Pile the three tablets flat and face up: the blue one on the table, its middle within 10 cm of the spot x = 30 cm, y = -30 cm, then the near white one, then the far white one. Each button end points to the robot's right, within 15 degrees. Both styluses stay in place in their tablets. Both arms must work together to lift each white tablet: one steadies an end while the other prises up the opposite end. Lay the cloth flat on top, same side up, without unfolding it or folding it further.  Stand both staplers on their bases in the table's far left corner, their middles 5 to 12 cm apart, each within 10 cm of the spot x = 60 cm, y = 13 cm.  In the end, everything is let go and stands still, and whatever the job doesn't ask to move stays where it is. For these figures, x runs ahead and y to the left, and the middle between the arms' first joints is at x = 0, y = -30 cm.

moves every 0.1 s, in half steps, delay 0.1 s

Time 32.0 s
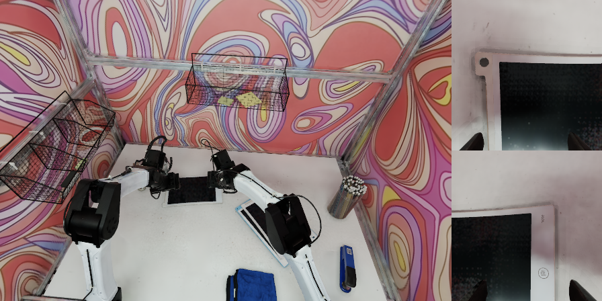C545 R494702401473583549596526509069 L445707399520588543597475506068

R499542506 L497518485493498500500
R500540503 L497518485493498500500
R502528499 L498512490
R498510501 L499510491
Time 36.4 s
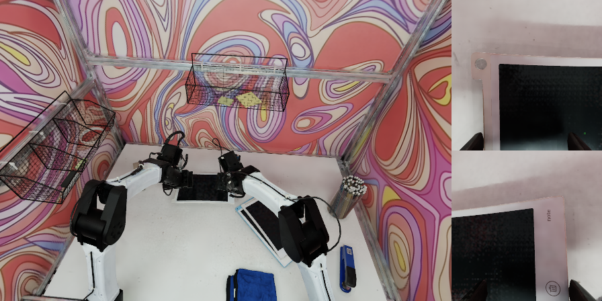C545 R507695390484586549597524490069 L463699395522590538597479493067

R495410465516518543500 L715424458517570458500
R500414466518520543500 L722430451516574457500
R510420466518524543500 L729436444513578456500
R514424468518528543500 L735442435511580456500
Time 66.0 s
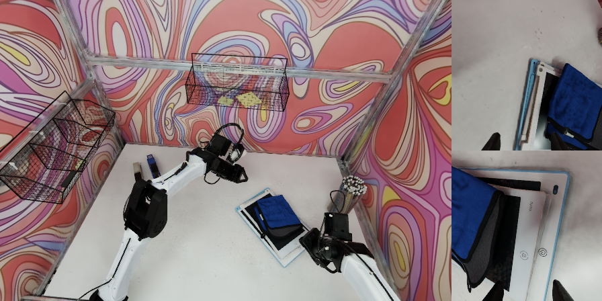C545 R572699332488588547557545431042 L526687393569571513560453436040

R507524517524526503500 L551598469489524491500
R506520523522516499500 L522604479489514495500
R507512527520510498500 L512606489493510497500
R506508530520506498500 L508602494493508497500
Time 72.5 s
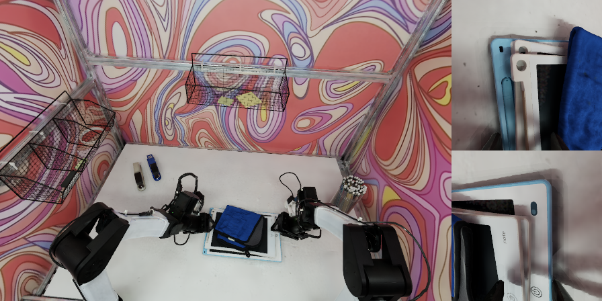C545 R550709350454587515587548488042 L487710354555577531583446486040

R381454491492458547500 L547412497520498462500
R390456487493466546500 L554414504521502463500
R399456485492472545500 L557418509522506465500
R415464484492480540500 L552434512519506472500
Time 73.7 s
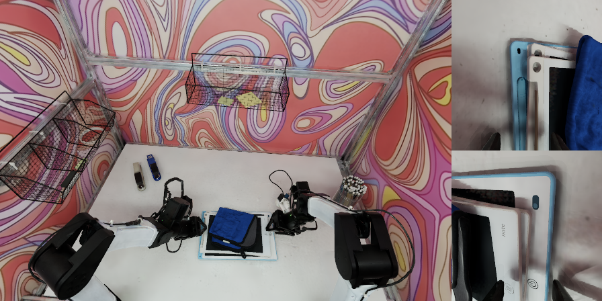C545 R548709350450586505586550496042 L479709352551577537584446497040

R502438489492498506500 L480448492500502507500
R506418491495498506504 L479428495499502506506
R513404491496498505500 L475416503502500503506
R520394486496498505512 L467408501501500504513
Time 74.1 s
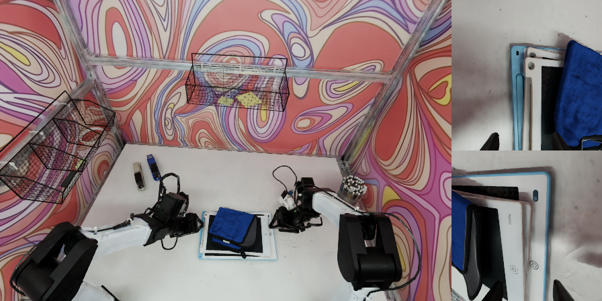C545 R550702350450586504586550496044 L477701352551577538584446497043

R522390482493498505511 L461408493497502507510
R518402477492498506511 L466422490496504508510
R512418475489498505506 L471436486496504508506
R502448472489498505500 L480470482495504506500
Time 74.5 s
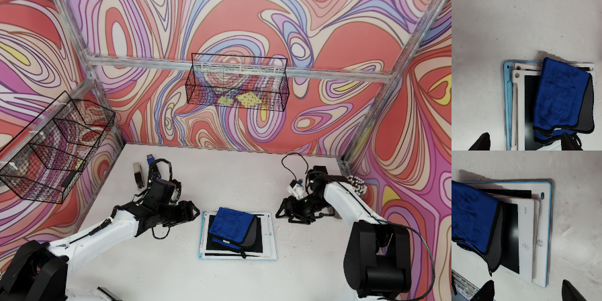C545 R555687352450586506586550497060 L472685354551576540584446496059

R494468475489498505500 L486488483495502506500
R492478479492498506500 L490494490496502505500
R492480486495500506500 L494490495
R494480492 L496488501
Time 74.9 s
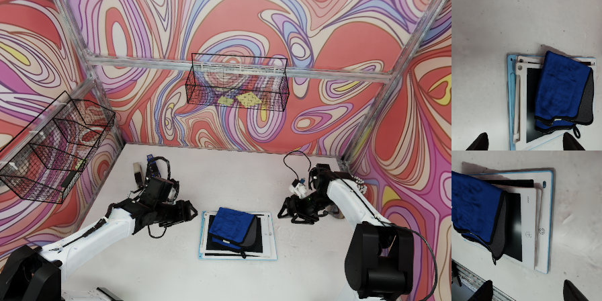C545 R555685349450586503586550496060 L471685352550579536585447498060

R494480495 L497486502
R493480497 L498486504
R493486497 L497488502
R496492498 L497492502
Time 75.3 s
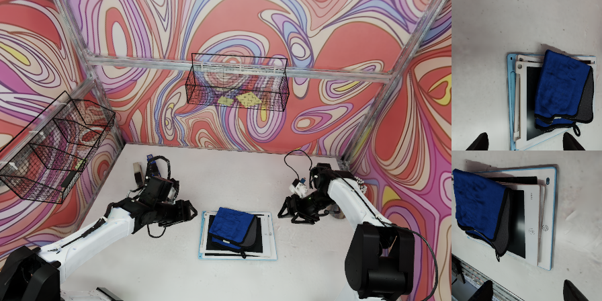C545 R555683349448585502585552495060 L471684352550579536585448497060

L497498502
hold
hold
hold
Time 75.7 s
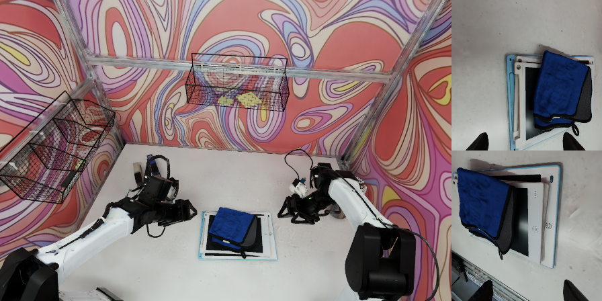C545 R555682348447585502585553495060 L471683352550579536585448496060

hold
hold
hold
hold
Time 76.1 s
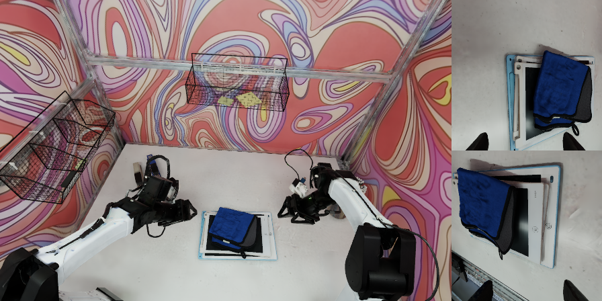C545 R555682348447585502585553495060 L471683352550579536585448496060

hold
hold
hold
hold
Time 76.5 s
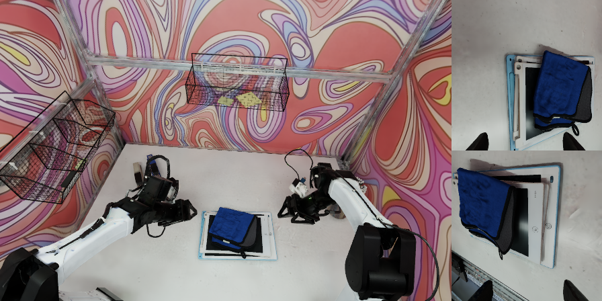C545 R555682348447585502585553495060 L471683352550579536585448496060

hold
hold
hold
hold
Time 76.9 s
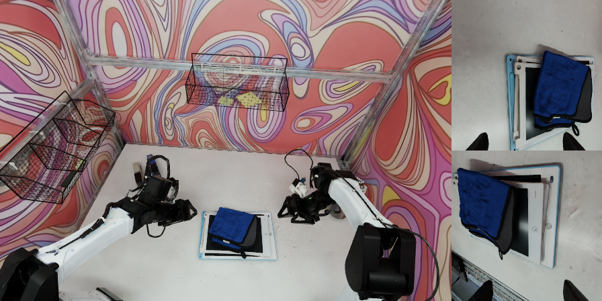C545 R555682348447585502585553495060 L471683352550579536585448496060

done
